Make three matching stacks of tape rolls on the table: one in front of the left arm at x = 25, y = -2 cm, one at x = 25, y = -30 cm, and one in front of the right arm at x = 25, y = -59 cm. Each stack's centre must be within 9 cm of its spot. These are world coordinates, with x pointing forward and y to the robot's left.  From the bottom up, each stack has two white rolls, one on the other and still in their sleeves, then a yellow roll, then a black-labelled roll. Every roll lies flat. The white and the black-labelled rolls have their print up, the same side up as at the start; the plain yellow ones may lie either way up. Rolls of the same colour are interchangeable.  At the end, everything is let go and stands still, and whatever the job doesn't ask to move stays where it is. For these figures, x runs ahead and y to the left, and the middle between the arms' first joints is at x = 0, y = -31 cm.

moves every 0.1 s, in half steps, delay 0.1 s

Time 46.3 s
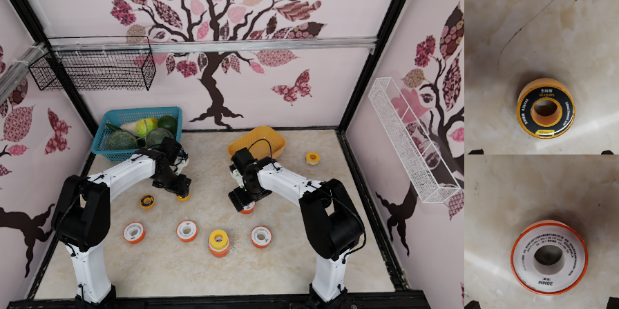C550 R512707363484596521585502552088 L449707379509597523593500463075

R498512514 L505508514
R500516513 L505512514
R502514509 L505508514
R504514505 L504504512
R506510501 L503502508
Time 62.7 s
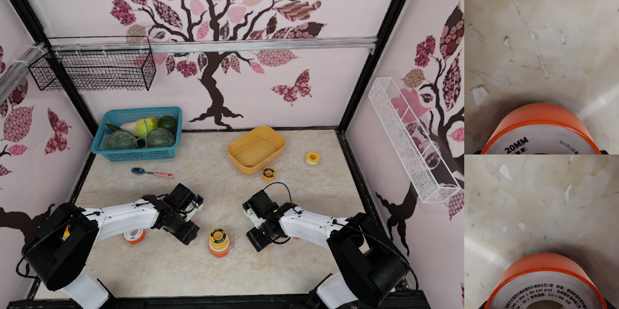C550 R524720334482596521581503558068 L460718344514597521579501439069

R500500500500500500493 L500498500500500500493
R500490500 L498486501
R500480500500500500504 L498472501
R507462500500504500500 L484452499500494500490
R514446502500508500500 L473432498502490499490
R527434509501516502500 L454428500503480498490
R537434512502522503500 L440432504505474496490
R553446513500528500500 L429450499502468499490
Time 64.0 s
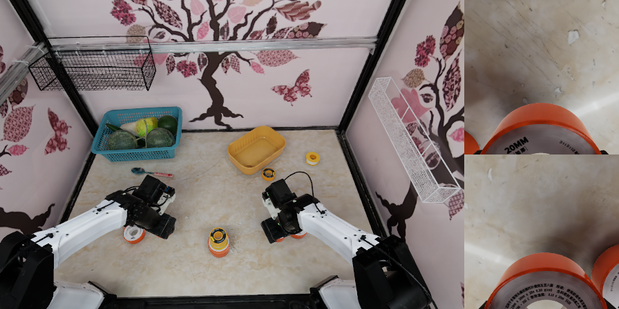C550 R537709336487597523592503539068 L440705342510597524592500461068

R560462512504526502500 L417478488500466503490
R561462514503526500500 L416480486500466503490
R559466515503524500500 L418482485500468503490
R552470515503520500500 L425486485500470503504
R540476512504514502500 L442490487500478503500
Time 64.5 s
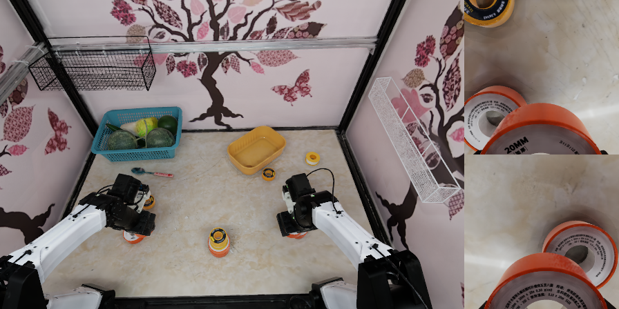C550 R549706338492597525598503519068 L424702341504597525598500483068

R528484514504508502500 L454498490498486501490
R519488515506504501500 L462504494501490502490
R514492515506504501490 L466506496501492502490
R512494516505502504490 L473506498
R511496514504502502504 L479498506
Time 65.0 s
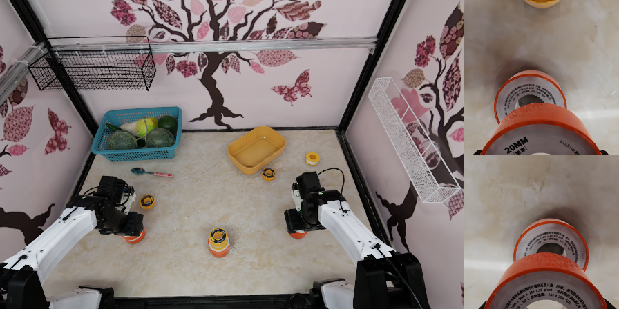C550 R554706339495597525599502512068 L415703339500597523600501494068

R507500512 L487502510506498501504
R500504510 L495506509
R500506510504498502490 L497512510504500499490
R499510508 L497514510
R500506507502498503504 L497510510
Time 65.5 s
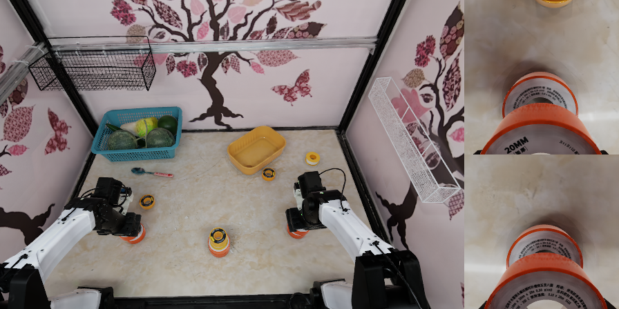C550 R555707340495596526599502511068 L413705339500597524600502495068

R500502507 L497506510
R500498507 L499500508
R499496506 L499500506503500500504
R500496503501498502490 L498500504
R500496503 L498500504502500499490
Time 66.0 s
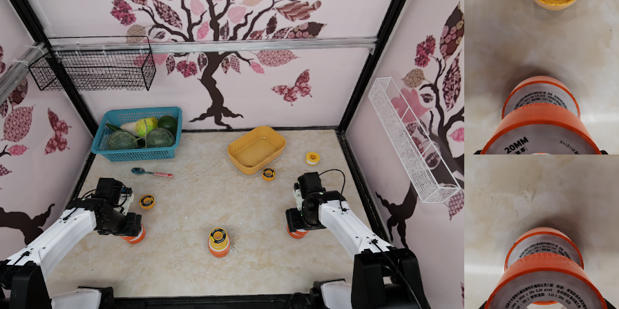C550 R555708341495596526599502511068 L413706340500597525600502494068

R500496503501498502504
R500498503
R500498503
R498496504501500502490
R497498502 L502502499500500500504
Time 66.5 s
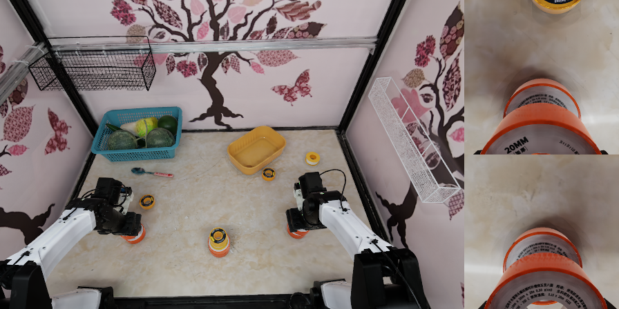C550 R555708341495596526599502511069 L413705341500597526600501494068

R498498504
R500498503 L500500500500500500490
hold
hold
R499508506 L501512504
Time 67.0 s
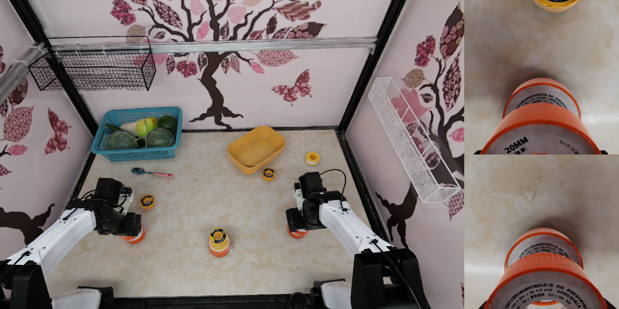C550 R555708341494596527599503512069 L413706340500597525600501494068

R499520511 L500526510500500500504
R499528511 L500532510
R499532508 L501530512500500500490
R500528503 L500518513
R500522500 L501510514
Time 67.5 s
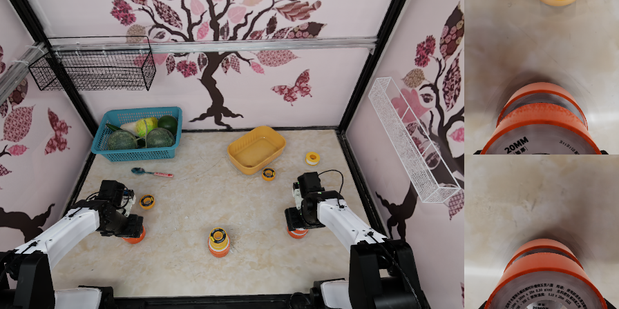C550 R555711343494596527599503512069 L413711341500597523600501494068

R500516500 L502506509
R500512497 L501504504
R501512494
R501510492 L500502500502500499504
R501512489
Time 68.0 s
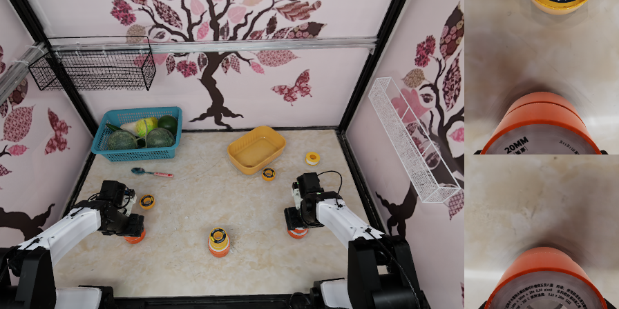C550 R555712344494596528599503512069 L413712342500597525600501494068

R500510490 L500502500500500500490
R501506494
hold
R500500500500500500521 L500498500501500502521
R500500500500500500521 L500498500501500502521
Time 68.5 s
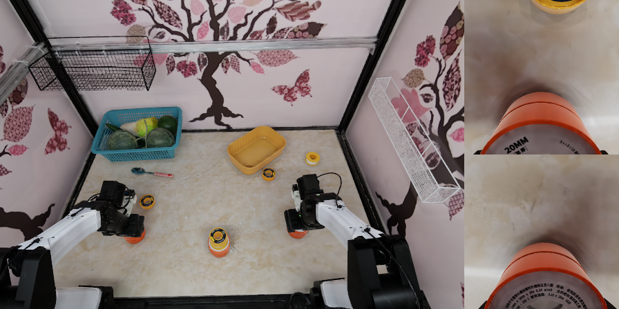C550 R555713343494596527599503512071 L413712342500597525600501494071

R500500500500500500515 L500500500500500500514
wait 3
R500486500 L500490500
R499472498 L500480500
R503448508 L500460500500496500500
R506424521503502500500 L500440503503494500500
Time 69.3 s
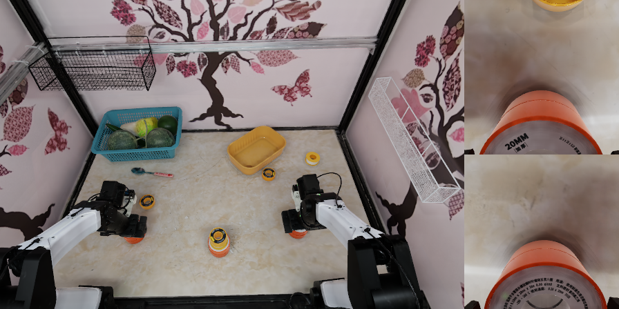C550 R555713342494596526599503511088 L413712342500597524600501494087

R514426545507504500500 L492426506504490502500
R521442554504506499500 L484426502503484500500
R528470559502506499489 L465444497498482501489
R528488566499506498489 L448458492496478501489
R529494571502504499494 L437472490496480501494
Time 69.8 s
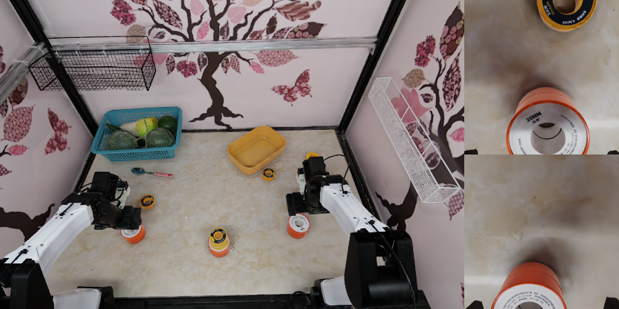C550 R558703353496596529600503506081 L410701343499596527600501501080

R528492579504504499500 L435480494498482501500
R527488585509504498500 L436486499500486500500
R527488588510504500500 L438490502500488500500
R528488589510504500500 L440492508500488500500
R530488588510504500500 L442494510500490500500
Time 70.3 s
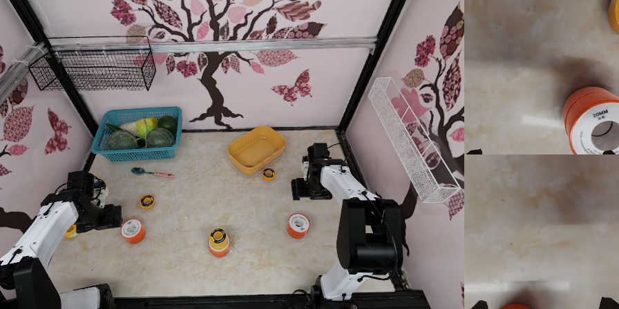C550 R564704367497596529600502501077 L396699342494597524599502517077

R528490589510504500500 L442496510502490499500
R527490588510504500500 L439494512504488499500
R527490588509504498500 L438494515504488499500
R530492588509506498500 L438492518506488501500
R530492585509506498500 L436492519506488501500
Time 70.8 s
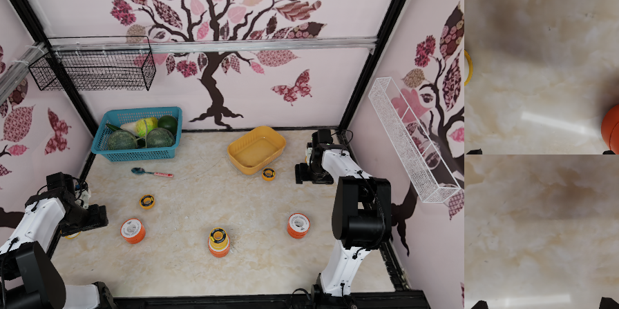C550 R569704384499594533600503497077 L384701341492597522596502528077

R532494581507506500500 L435494517506488501500
R532494581506508498500 L432494517506488501500
R531494580504508499500 L434494516506488501500
R531496577504508499500 L434494516506488501500
R532500571503508500500 L433496518506488501500
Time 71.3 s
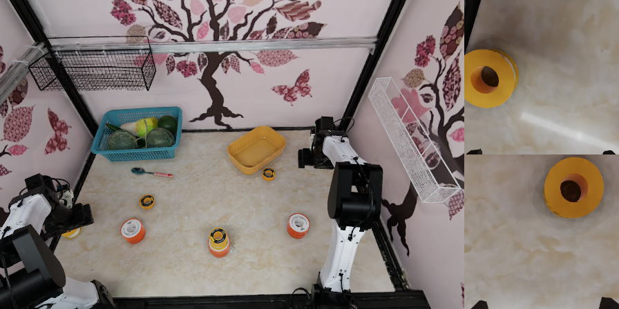C550 R575704401500592538600502493077 L371702341489597521592502539077

R532504568500510500500 L435502517506488501500
R530506562500510500500 L441506518506488501500
R523506546500508500500 L454504515504492502500
R517512532497506500500 L465504517504496502500
R515514526 L472506516504496502500
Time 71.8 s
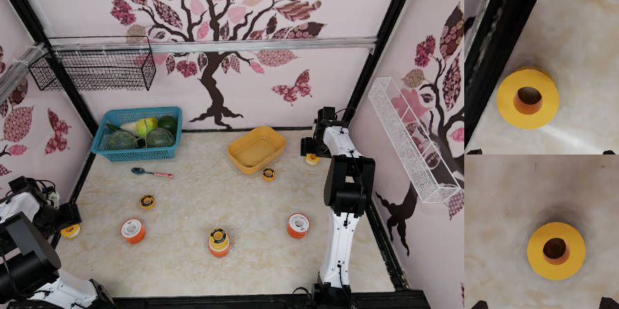C550 R579705415502591541599503489077 L360704341488597520588502547077

R515516526 L475508517
R513518520497504500500 L478508514
R513514513 L480504513
R510512510 L484502512
R509514508 L486504511
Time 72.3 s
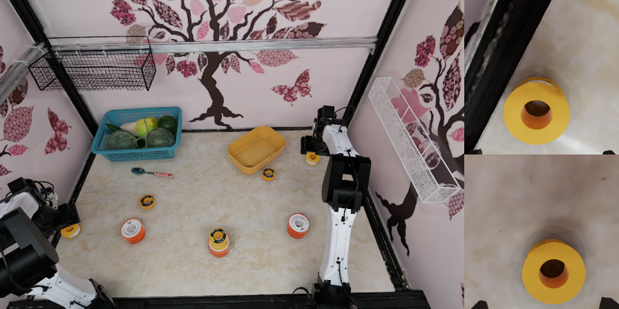C550 R581708419502592540599503488077 L358707342487597520588502548077

R508516507 L489508511
R508520507 L490512510
R507518510 L493510508
R507512510 L496508505
R508512507 L497506502
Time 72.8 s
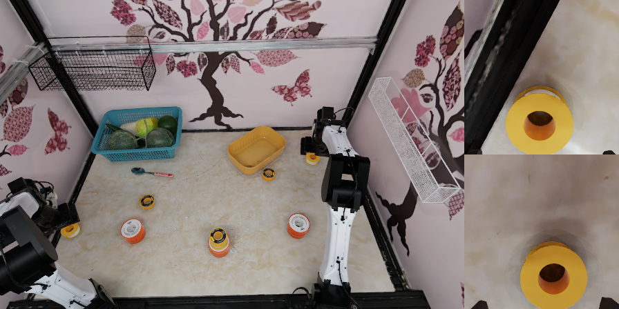C550 R581710420502592539599503488077 L356708344486597521588502548077

R506508505 L498506501
R506506505 L500506500
R506506505 L500506500
R506506505 L500506500
R505506504 L500504500
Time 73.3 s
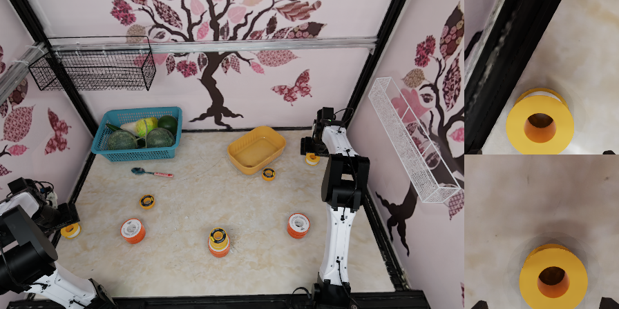C550 R581711420502592539599503487077 L356708344486597521588502548077

R502500503
R504492505
R502490503
R502492503
R501492502
R501494502
R501494502
R500494500
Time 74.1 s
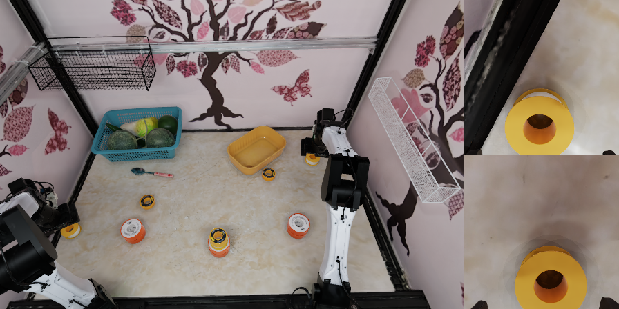C550 R582712420503592539599503487077 L356708344487597521588501548077

R500496500
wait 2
R506512501 L496520501
R512528503 L493540500
R511542504 L494552502
R507558502 L495552504
R500566497 L493536510
R496566495494498502500 L491524512
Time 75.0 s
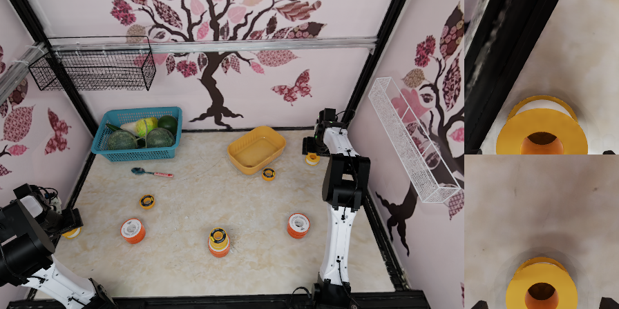C550 R584713422504590542599503486077 L356716343488597520587501548077

R497552492494498502500 L495514509
R495540494 L498508507
R495532494 L500504503
R495532491494498502500 L501504502
R494534489494498502500 L503504500
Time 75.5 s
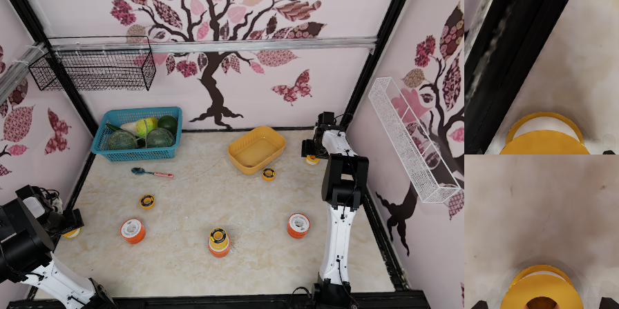C550 R584717423504590543599503486077 L355718345486597522587502548077

R496534488493498500500 L504504499
R494532489493498500490 L503504498499500498490
R495522494496498501490 L503504498499500498490
R496508495498498501494 L503502500500500500494
hold
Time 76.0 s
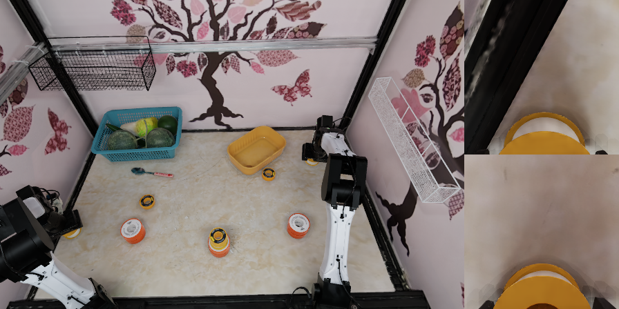C550 R584721421503592540599503485068 L355719345487597521587501548067

R497494502
R498492504
R500492503502500499481 L498498501502498499482
R500492503502500499481 L498498501502498499482
R500492503500500500490 L498498501500500500490
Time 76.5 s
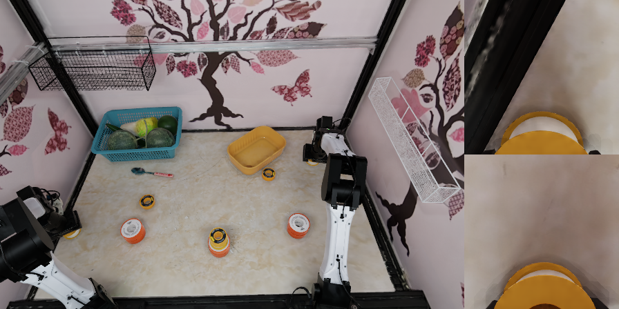C550 R584722421503592539599503486059 L355719344487597521588501548058

R498492501501500502492 L498498501500500500492
R500492503501500502492 L498498501500500500492
R500492503500500500492 L498498501500500500492
R498476501 L498488501
R499464498 L500478500
R493450480 L507462500500502500490
R488438461500498500490 L511446501501504502490
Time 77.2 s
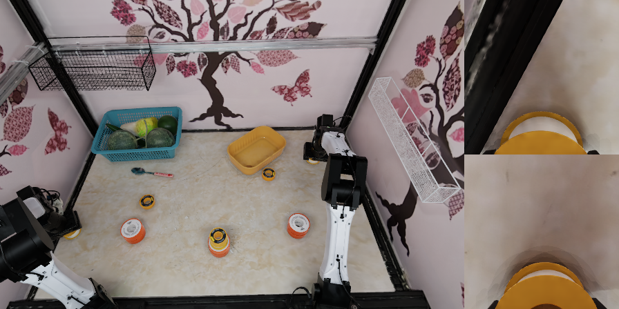C550 R584720421503592539599503486058 L356719344488597520588501548057

R479432440502496499490 L524434502502510503490
R476426430504494499490 L535428503505514504490
R474436430507492500490 L548438501504518502490
R469452433507490500490 L556450497501520502490
R464464434507490500490 L561462494501520502490
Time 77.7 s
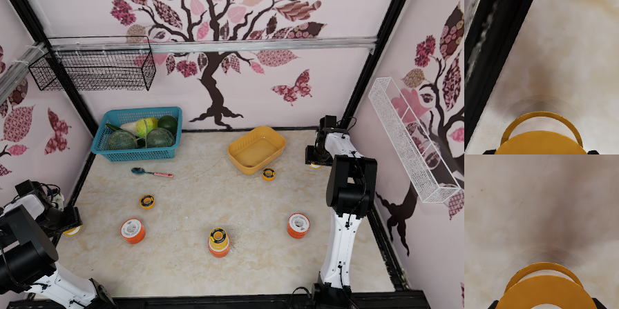C550 R581712408503593537599502487058 L361710344488597522590501543057

R462468434507490500490 L567470489500520500490
R462466434508490501490 L569476485499518498490
R463462435510490500490 L567476486499518498490
R466462436510490500490 L567478486500518500490
R466466433510488500490 L566478484500518500490
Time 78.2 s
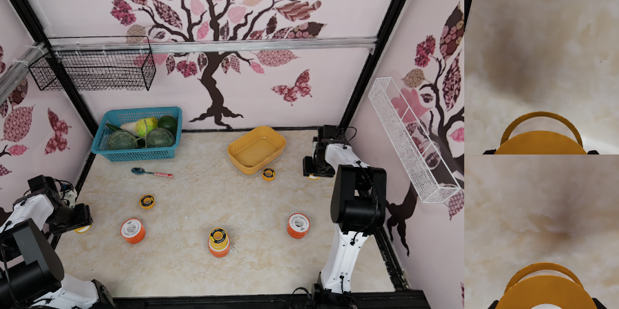C550 R575708392501593537600502492057 L373705344491597524595501532057

R465470431508488501490 L566478484500516500490
R465472428507490502490 L563478484500516500490
R464472430506490501490 L563478484500514500490
R462474428506490501490 L564478481497514500490
R463476425506490501490 L562480482497514500490
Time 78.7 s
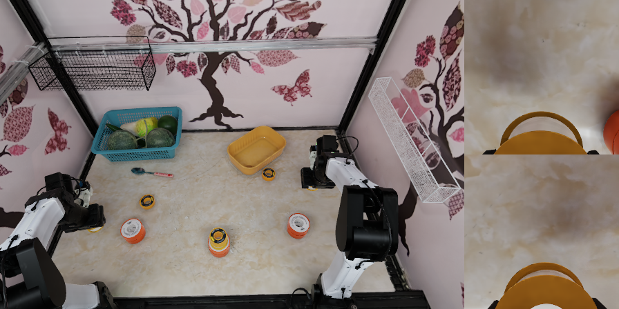C550 R570703377499592539600502498057 L386701343494596526598501518057

R465480421503490500490 L561480481497512500490
R466482420501490502490 L558480480498512501490
R467484417498490501490 L557480479498512501490
R466488413498490501490 L557482479497512502490
R466490410497490502490 L555484480497510502490
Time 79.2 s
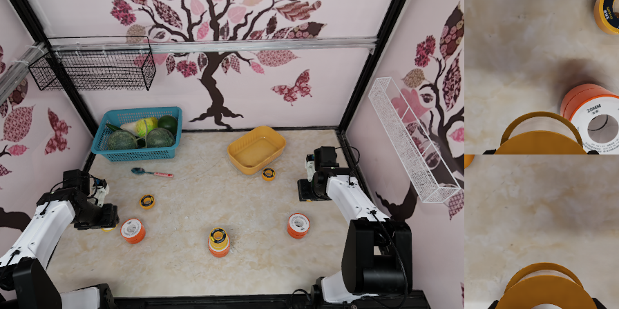C550 R564698363497591542600502504057 L399697342499596526600500506057

R468492409496492501490 L554488481498510504490
R471494416496494501490 L546488485500508503490
R476502433494496502490 L533490487
R482512441494498502490 L521498491501500504490
R485518448494500502490 L514504495501500504490
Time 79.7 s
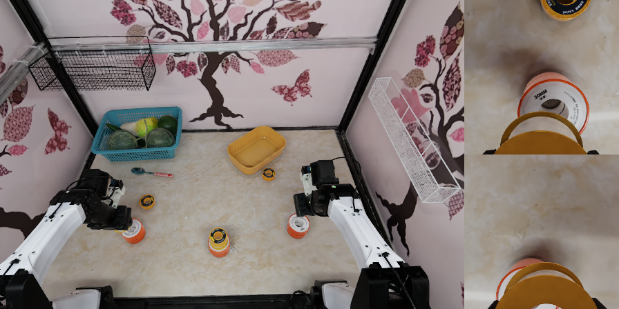C550 R558695350493590542599502511057 L410696340502597525600499496057

R486520453 L510508497
R488516461 L504510499
R490514470 L502506503
R494518479 L498508504
R499522486 L498510504
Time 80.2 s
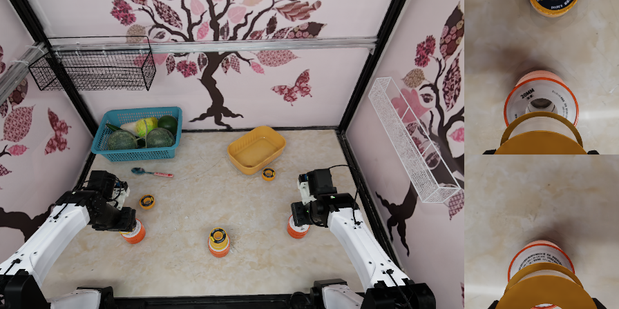C550 R555696343491591541599504513057 L413697340502597524600499495057

R501526492 L495514504
R500526497 L495514504
R501520502 L496512505
R501516502 L495506504
R501512502 L495504504
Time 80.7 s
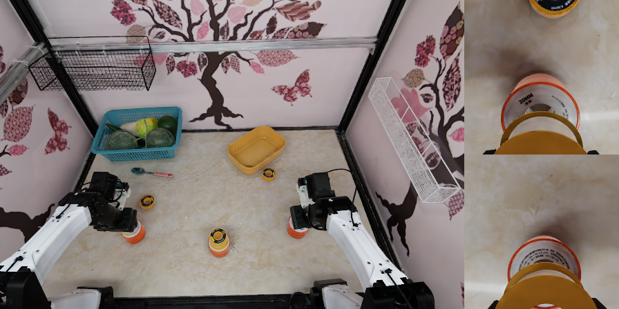C550 R555699342491591540599504512057 L413699341502597525600499495057

R502510499 L496502501
R502510499 L496502501
R502510496 L494502499
R500508497 L497502500
R502504499
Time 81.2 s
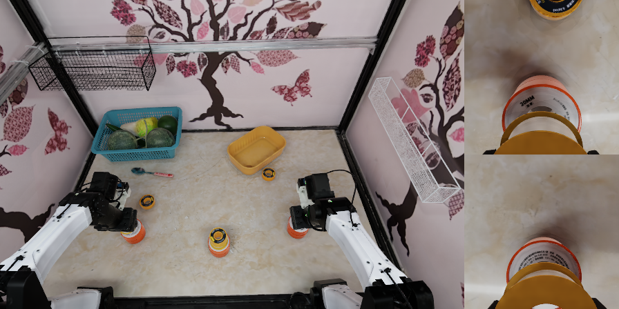C550 R555700342492591540599504512057 L413700341501597525600500496057

hold
hold
hold
hold
R498518501 L500512503
R498536504 L502526506
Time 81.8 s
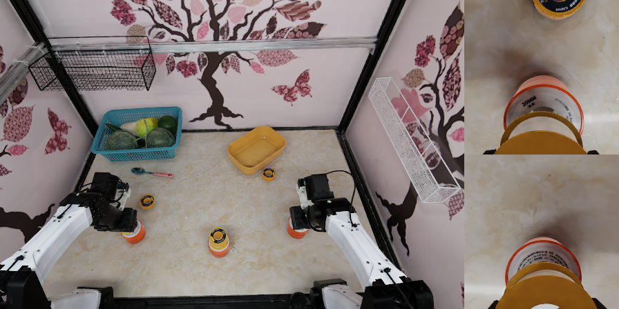C550 R555701342492591540599503511057 L413700341500597525600501496057

R499540506 L502532509
R499532511 L501530512
R498514517 L500520513
R498508517 L501514512
R497504512 L502508509
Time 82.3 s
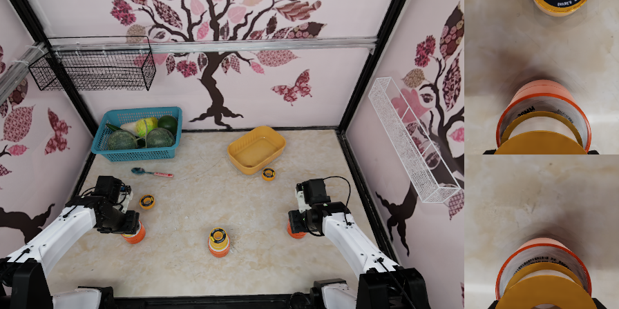C550 R555708342493592539599503511057 L413705341500597525600501496057

R498502507 L500506507
R498500504 L501504504
L501504502
hold
hold
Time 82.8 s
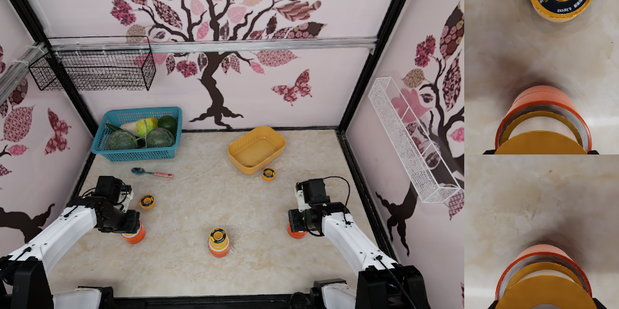C550 R555708343493591540599503511058 L413705342500597526600501496057

hold
hold
R500502500499498498520 L500502500500502500520
R500502500499500498520 L500500500500502500520
R500500500500500500515 L500500500500502500515
hold
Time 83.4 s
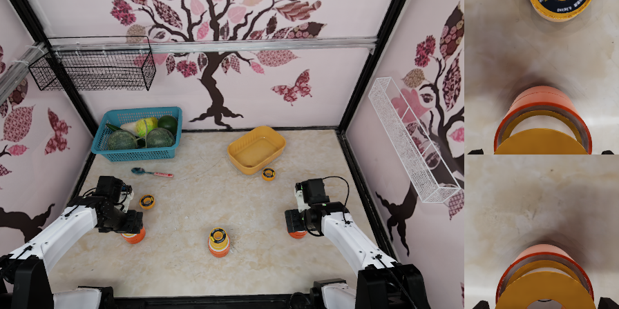C550 R555708343493591540599503511076 L413706342500597526600501496076

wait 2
R500484500 L500494500
R500470500 L500488500
R497448510501496502500 L500476503
R494426522503492500500 L499464506
R486434544504484502500 L503456520
R479456554501476502500 L503454530
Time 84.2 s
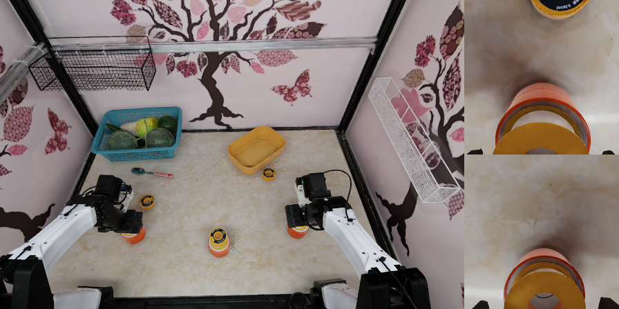C550 R554701346492590542599503512076 L413704342500597525600501496076

R476488561498472501500 L506466538
R472500565500470503500 L506476541497502500500
R469498574506468505500 L509486544
R466492587510466507500 L508488547
R465490592513466507500 L509492548502502499500
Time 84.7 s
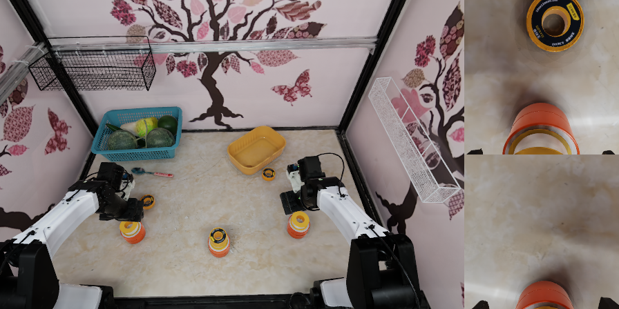C550 R551700358487591539596503526076 L414700350500597524600501495076

R465490595513466507500 L509492551
R467492591513468507500 L510492555
R467494591512468506500 L511492560507502500500
R468494590510468507500 L511494560507502500500
R468494590510468507500 L511496560507502500500
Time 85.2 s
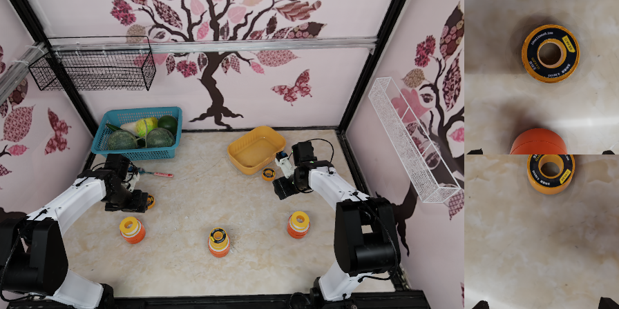C550 R546702374478589539590503543076 L415702358500597523600501494076

R469496587510466507500 L511498560506502501500
R469498584510466507500 L511500560506502501500
R469502582509468508500 L509504554504502499500
R472504572508470507500 L508506547506502498500
R477504553505476506500 L505504536506502498500
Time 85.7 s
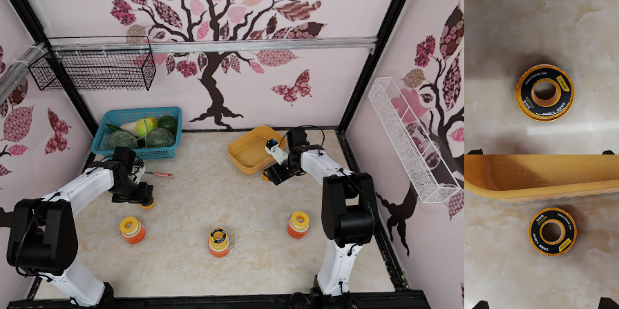C550 R540703391469587539581503558076 L417705367500597523600501493076

R482508539504480505500 L505502529507502500500
R483512531502484506500 L505500526507502500500
R486516528500486507500 L504500525507500500500
R487516525499488506500 L503500520
R487510523502490506500 L502500516
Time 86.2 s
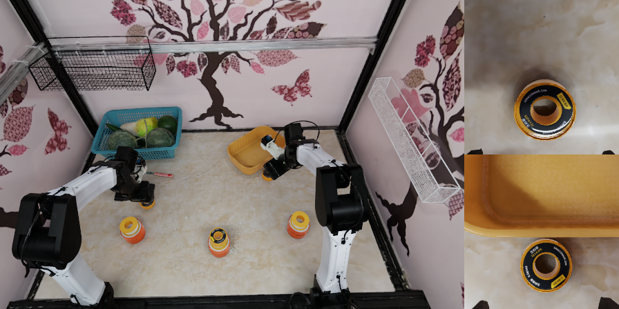C550 R538706398465586538576502565076 L417707370500597524600501492076

R491508517502492506500 L503502513
R490510513502494506500 L503504510
R491514512502494506500 L503506510
R491518512501494504500 L503508508
R492516509501496504500 L502508506
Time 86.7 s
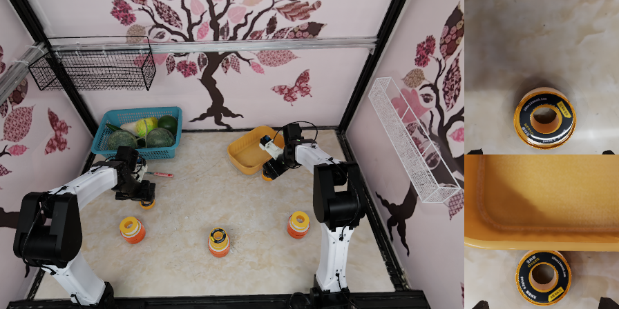C550 R537708400464586538575502566076 L417708371501597526600501492076

R492512506499496506500 L502506503
R492508503499496506500 L502504503
R494508502498496504500 L503504500
R493508500498496504500 L503504500
R493508500498496504500 L503504500
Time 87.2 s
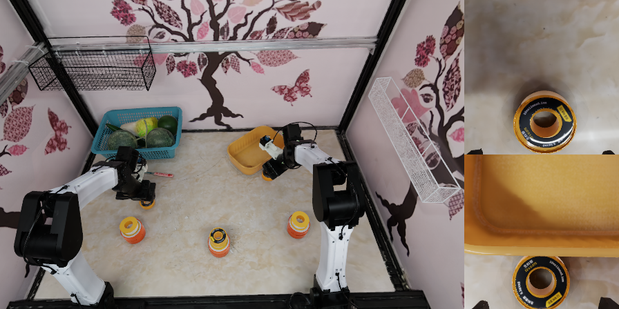C550 R537709401464585538575502566076 L417708372501597526600501492076

R494506502498496504500 L502504499
R494502502
R497496502
R498492504
R501494504
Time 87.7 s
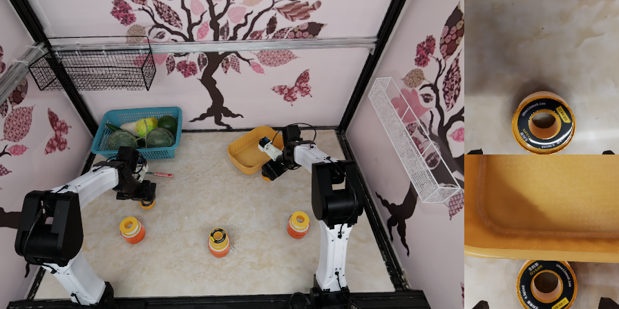C550 R536711400462585536573504568076 L417708372501597526600501492076

R501496502
hold
R502502496
R503502498
R503502498
R502502496
R503524500 L502522503
R504546502 L504542505
